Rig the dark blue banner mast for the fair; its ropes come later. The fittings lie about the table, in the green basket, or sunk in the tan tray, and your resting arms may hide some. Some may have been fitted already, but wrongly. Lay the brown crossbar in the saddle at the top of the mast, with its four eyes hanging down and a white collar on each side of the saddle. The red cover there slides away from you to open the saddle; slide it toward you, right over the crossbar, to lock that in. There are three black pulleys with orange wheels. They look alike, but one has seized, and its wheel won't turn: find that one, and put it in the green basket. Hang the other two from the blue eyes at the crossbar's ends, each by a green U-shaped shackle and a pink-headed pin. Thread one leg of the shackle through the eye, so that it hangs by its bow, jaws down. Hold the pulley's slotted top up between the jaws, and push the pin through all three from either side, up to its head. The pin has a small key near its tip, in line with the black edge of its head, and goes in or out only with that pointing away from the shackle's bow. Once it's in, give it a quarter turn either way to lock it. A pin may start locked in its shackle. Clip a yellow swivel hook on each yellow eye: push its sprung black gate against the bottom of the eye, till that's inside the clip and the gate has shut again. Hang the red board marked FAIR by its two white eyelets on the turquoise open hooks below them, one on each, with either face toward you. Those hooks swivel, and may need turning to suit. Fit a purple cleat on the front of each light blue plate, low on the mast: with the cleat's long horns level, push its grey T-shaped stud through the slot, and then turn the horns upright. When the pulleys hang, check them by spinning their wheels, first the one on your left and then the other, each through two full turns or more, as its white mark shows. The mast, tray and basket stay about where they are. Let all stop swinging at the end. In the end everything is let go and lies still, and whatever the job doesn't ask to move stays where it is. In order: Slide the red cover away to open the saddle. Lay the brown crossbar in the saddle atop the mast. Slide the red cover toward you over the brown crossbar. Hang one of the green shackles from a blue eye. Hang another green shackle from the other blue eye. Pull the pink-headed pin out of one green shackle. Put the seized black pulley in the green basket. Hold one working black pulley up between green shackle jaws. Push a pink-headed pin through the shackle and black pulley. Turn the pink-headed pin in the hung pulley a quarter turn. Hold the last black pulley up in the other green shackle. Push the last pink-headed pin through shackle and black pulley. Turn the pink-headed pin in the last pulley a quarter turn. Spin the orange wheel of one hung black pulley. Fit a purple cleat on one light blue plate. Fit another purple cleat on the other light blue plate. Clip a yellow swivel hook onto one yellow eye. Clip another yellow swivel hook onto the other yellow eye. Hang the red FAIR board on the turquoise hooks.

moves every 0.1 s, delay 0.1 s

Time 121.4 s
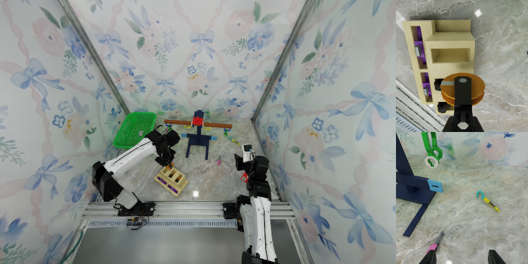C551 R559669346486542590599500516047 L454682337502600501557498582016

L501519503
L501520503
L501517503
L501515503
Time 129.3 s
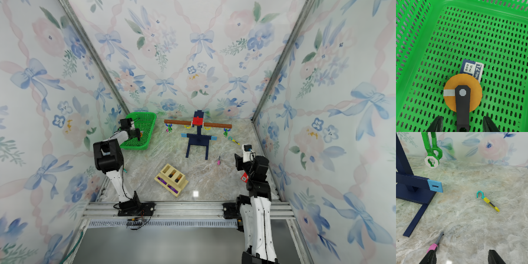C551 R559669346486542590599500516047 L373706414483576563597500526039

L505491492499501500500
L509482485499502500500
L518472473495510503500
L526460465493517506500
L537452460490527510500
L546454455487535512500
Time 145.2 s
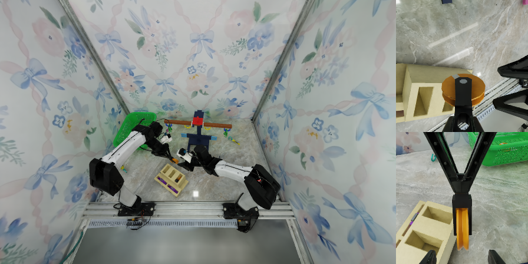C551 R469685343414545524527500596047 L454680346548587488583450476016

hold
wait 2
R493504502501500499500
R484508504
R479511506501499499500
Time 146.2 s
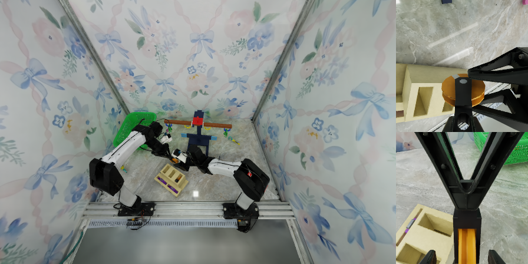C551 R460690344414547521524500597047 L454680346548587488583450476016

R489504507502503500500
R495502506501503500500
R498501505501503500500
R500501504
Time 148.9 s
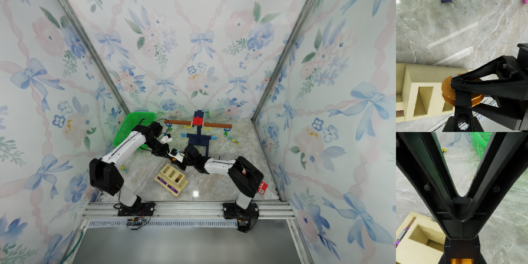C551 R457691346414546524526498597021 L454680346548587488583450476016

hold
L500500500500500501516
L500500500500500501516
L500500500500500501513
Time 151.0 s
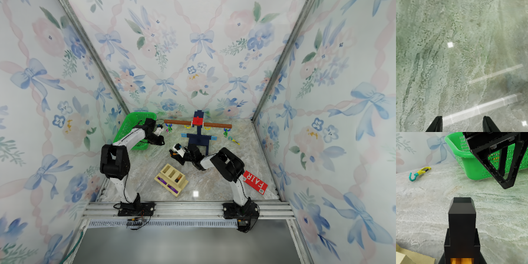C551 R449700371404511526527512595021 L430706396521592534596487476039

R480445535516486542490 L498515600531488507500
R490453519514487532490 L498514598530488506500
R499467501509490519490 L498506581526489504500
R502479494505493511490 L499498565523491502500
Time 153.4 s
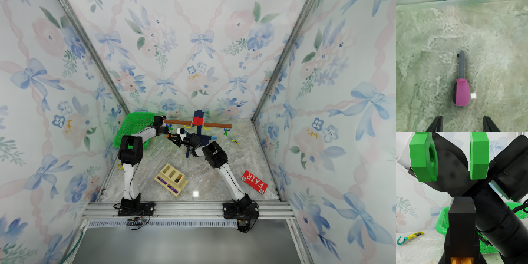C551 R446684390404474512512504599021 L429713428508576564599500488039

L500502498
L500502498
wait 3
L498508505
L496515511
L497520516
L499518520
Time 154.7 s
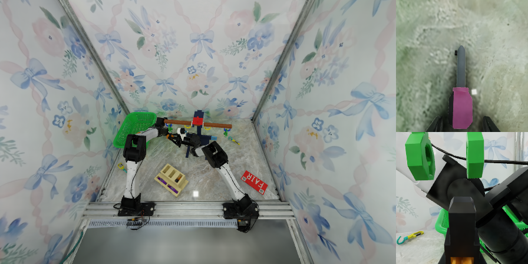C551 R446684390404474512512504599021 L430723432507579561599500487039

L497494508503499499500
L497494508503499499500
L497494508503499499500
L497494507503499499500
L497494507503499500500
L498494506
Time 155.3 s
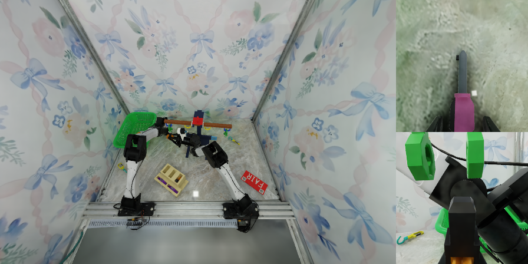C551 R446684390404474512512504599021 L429722434507578562599500488039

L500496504
L500498502
hold
hold
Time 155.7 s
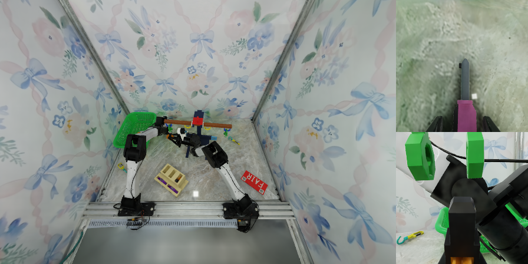C551 R446684390404474512512504599021 L429721435507577564599500488039

L501501499500500500471
L500501499500500500471
L501501499500500500483
L501501499499500500491
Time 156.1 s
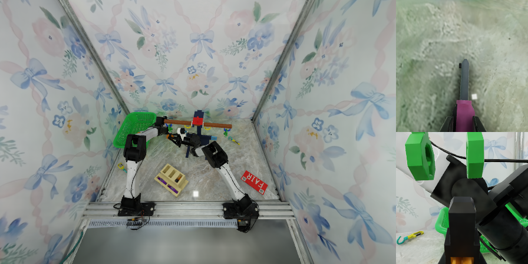C551 R446684390404474512512504599021 L429721435507577564599500488020

L500501499499500500491
L500501499499500500491
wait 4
R500497498501500501490 L500488498500500499490
R501495496501499502490 L500474496
R501496497 L500463483502497490490
R501497498 L500453470505494482490
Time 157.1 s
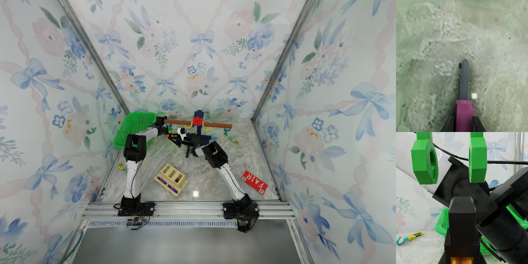C551 R446683389405472512511503599021 L429721434508578562599499489020

R500499498 L501443452509491470490
L503433449514488462490
L505430449517488456490
L508430450518489453490
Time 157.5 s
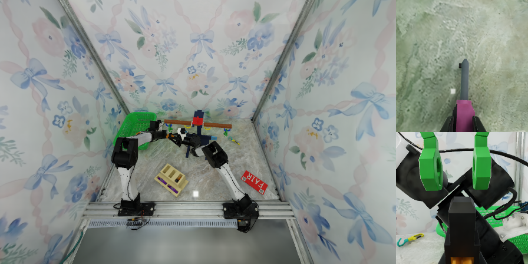C551 R446682389405472511511502599021 L427712413521573565596471501020

L510432449517492452490
L511433446516495453490
L512432445514499454490
L511432442513501456490
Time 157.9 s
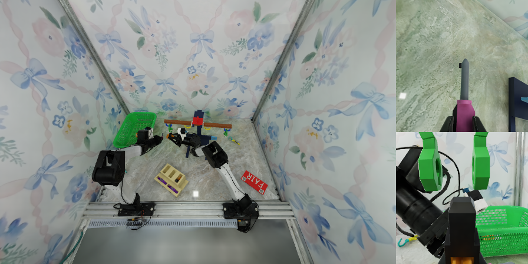C551 R446682389405472511511503599021 L427698391543551575570429508020

L512433440511505458490
L513437437509507459490
R501496500501500500490 L525440441506511461490
R501492499502500501490 L536443444503514463490
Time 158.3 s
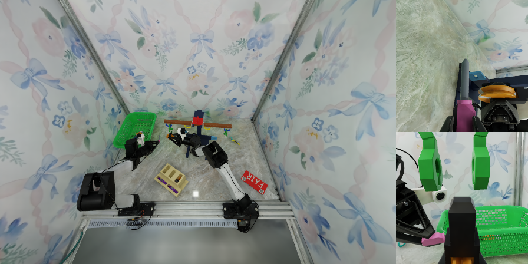C551 R446682389405472511511503599021 L430682373559527576538408503020

R501487499 L549446454501516465490
R501482498503500502490 L557449459499517467490
R502478498504500503490 L548459469498514473490
R502474498504500503490 L533467477498510479490
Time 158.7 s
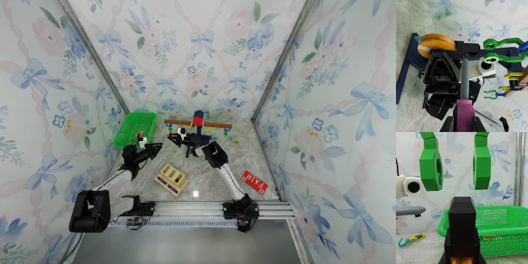C551 R446682389405471511511503599021 L446670363575510565510401504020

R502474498504500503490 L515477486500505486490
R501475498504500503490 L506484490502502492490
R501475498504500503490 L502489492504501496490
R501475498504501503490 L502491492504501498490
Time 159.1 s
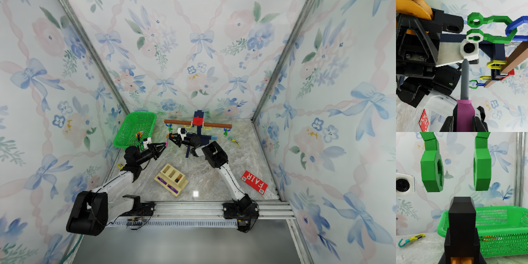C551 R446682389405471511511503599021 L448667362577505564502400506020

R502475502503503503490 L502492497505501498490
R503475505502504503490 L503492502505501499490
R503476506502504503490 L503493509505500499490
R503479506501504503490 L502494513504500500490
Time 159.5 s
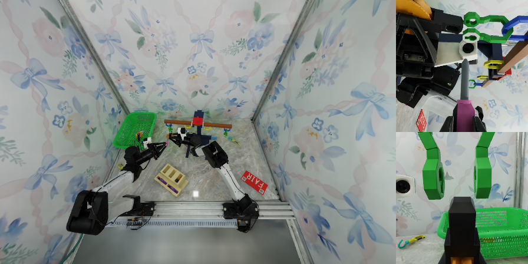C551 R446681389405471511511502599021 L448668363577505564501400506020

R502481504501504503490 L502490516505500500490
R502482504501503502490 L502484516506500499490
R502482504501503502490 L502484514507500499490
R502482504501503502490 L501486511506500500490
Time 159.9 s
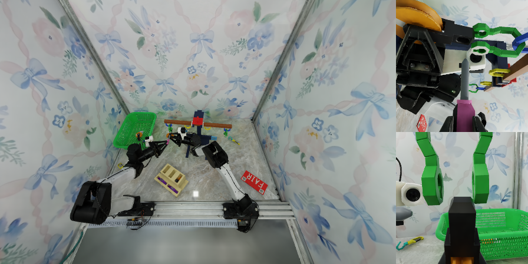C551 R446679390405470512512502599021 L449669368577505563500400507020

R501484503501503502490 L501487506506500500490
R501490502 L500486503506500500490
R500498502 L500488502505500500490
R500505501 L500488501505500500490
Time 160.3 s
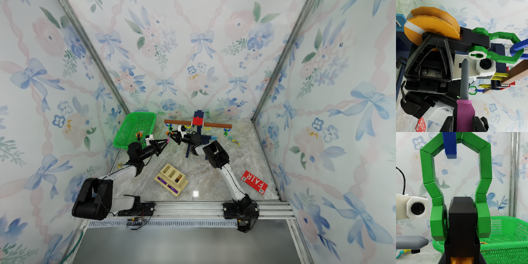C551 R447674390407467514514501599021 L449668369577505563500400507020

R499507500 L500489501505500500490
R500506500 L500489501505500500490
R500505500 L500490501505500500490
R500504500 L500492501504500500490
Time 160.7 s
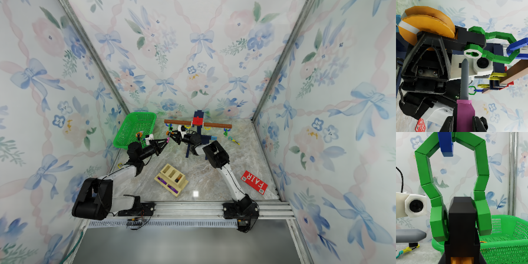C551 R447675391406468514515502599021 L449667369577503564500400505020

R500503499 L500495500
R500503499 L500498500
R500503500
hold
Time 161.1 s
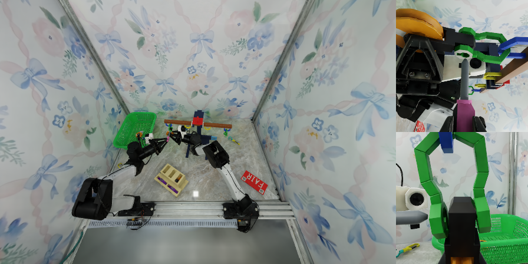C551 R447676390406468515515502599021 L449665369577502564500400502020

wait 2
R499501491503495499490
R498501483506490498490
R498501483506491498490
R498500486505493499490
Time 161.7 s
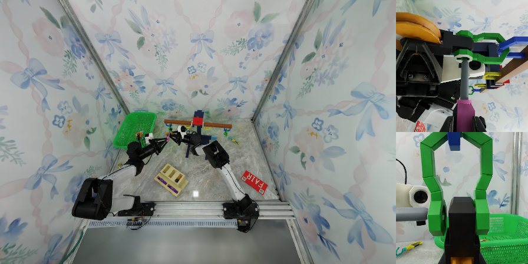C551 R447676388405469510510500599021 L449665369577502564500400502019

R499500491504495500490
R500500493503496500490
R500500494503497500490
R500500495503497500490
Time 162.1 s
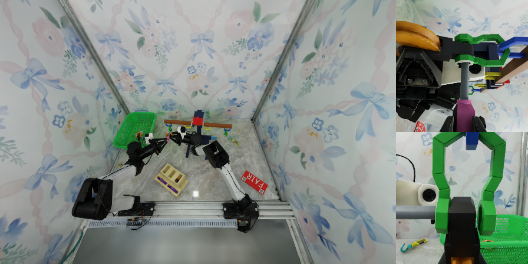C551 R447676387405470507508498600021 L449665369577501564500400502019

R500500496502498500490
R500500497
R499500498
hold
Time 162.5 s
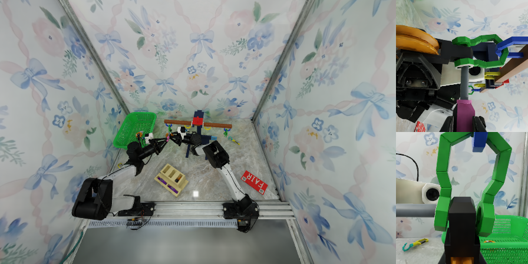C551 R447676386405470506507497600021 L449665369577501563500400501019

hold
L500501503
L500501506
L500501508
L500502510
R500503500 L499502511
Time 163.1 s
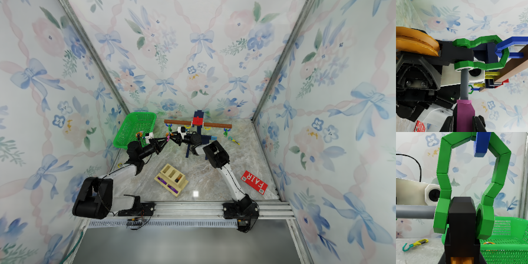C551 R447675387405469506507496600021 L450665370578501562500400501019

R500503500 L499502511
R500503500 L499502511
R500503500 L500502512
R500503500 L500503511
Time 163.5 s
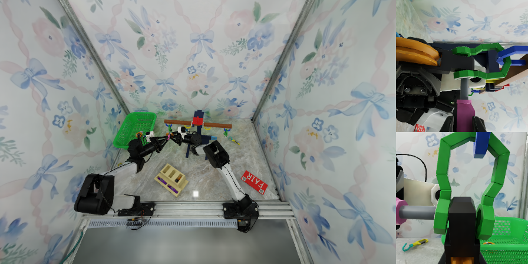C551 R447675387405469505507496600021 L450664373578501562500400502019

R499503502498501500490 L500503511
R497502503498502500490 L499502511
R497502503497502500490 L499502511
R497502504497503501490 L499502511499500500490
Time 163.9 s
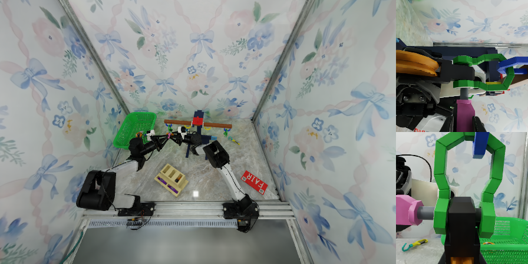C551 R447675387405469506507496600021 L450664376578501562500400502019

R497502504496503501490 L499502511
R497502505496504501490 L499502511
R497503505496503501490 L498503511
R497503505496503500490 L498502511
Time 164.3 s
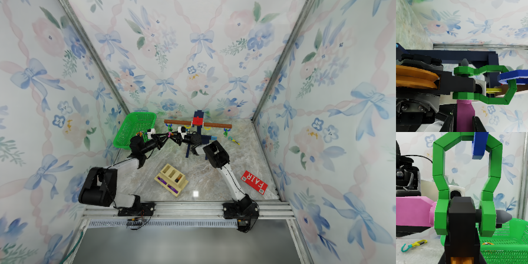C551 R447675387405468507509497600021 L451665378579502562500400502019

R496503503497502500490 L498502511
R496503502497501500490 L498501509
R496503499 L498501507
R496503498 L497502505
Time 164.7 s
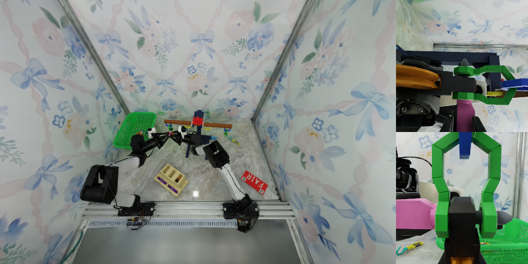C551 R447675389406468510511498599021 L451665380579502561500400503019

R496502498 L497501505
R496502498 L498501505
R497501498 L498500504
R498501497 L498500504
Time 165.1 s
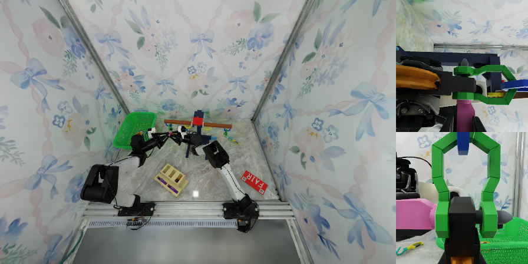C551 R447675389406468511512500599021 L451665380579502562500400503019

R498500497 L499499502
R498500496 L499499502
R499500497
R499500497
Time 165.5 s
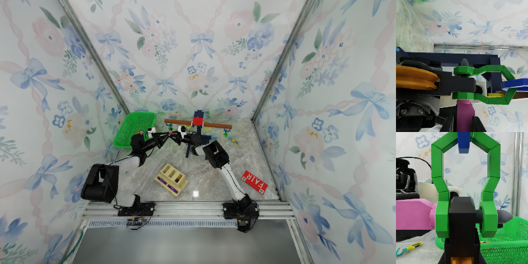C551 R447675389406468512512501599021 L451665380579502562500400503019

R499499497
R499500497
R499500497
R499500497
R499500497
R499500497
R499500497
R499500497
R499500497 L499499501501500500531
R499499497 L499499501501500500531
L500500500500500500522
R506500509499503500490 L502503496
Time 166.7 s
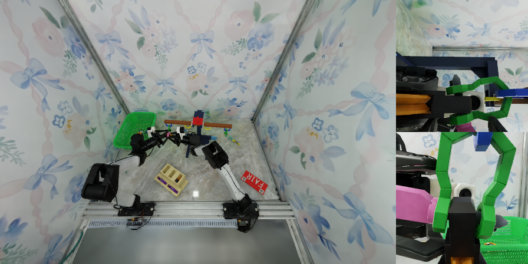C551 R445675386406468508508499600021 L450664382578501563500400501049

R506500509499503500490 L502504496
R506500508499503500490 L502504497
R506500508499503500490 L502504497
R505500508 L501504497
R504500506 L495504486
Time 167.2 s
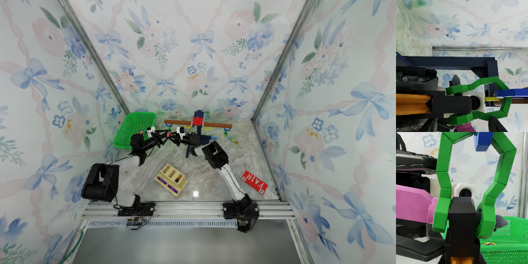C551 R445675386406468508509499600021 L450664382578501563500400501049

R503500504 L489504475
R503500504 L488502470505498505500
R503500504 L491498472511495510500
R502500503 L499499482520489520500
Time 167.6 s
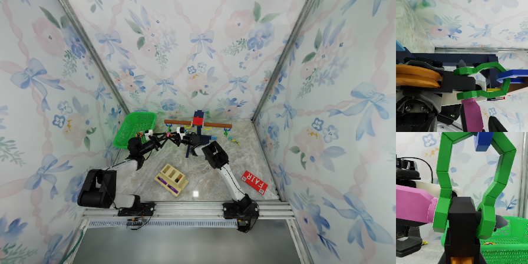C551 R445676387405468508509499600021 L447664374576501565503400498049

R501499502 L502503491526482529500
R500499501 L504506497529477536500
R500498501 L500507501531473541500
L496507504529470544500
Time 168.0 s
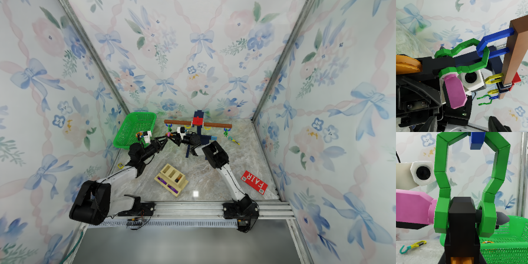C551 R446676387405469509510499600021 L451664371562501578538412470049

L493506506528468547500
L491505506525468549500
R499498500 L489504505523467551500
R499498500 L488504504519466552500
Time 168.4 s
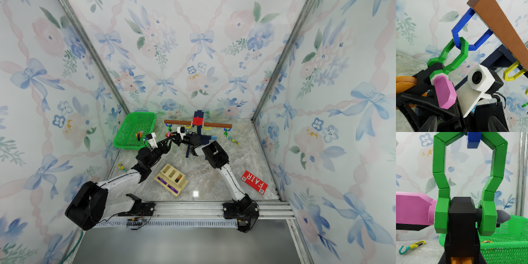C551 R446676387406469510510500599021 L453665371540501592579448467049

R499498500 L489503504516466553500
R500498499 L488501508512470546500
R500498499 L487494513510475537500
R500498499 L487489518507483523492
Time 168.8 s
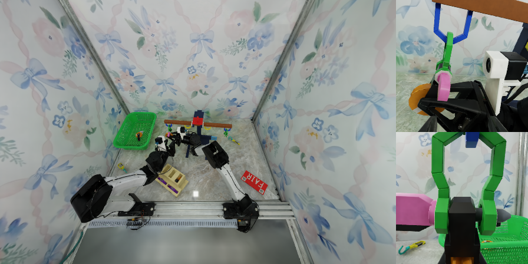C551 R446676387406469510510500599021 L453668372515503599599492485048

R500498499 L491489520505489513492
R500498499 L495491521503495506490
R500498499 L499493521502498502494
R500498499 L501495518502500501494
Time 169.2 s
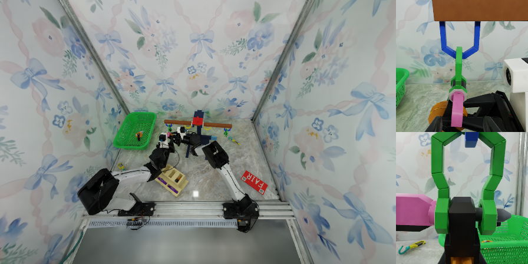C551 R446676388405469510510500599021 L450666378507502600600500493037

R500498499 L504495514
R500498499 L505496509
R500498499 L505495505
R500498500 L505495503
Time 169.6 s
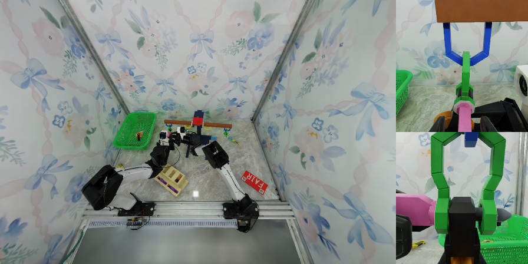C551 R446676388405469510510500599021 L450666381506501600600501494035

L505495503
R500498499 L505495503
R500498499 L505496503
R500498500 L504497502
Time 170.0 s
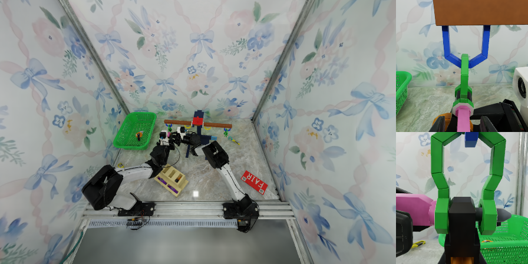C551 R446676387405469510510500599021 L451665381507500600600500493035

L503499501
hold
hold
hold
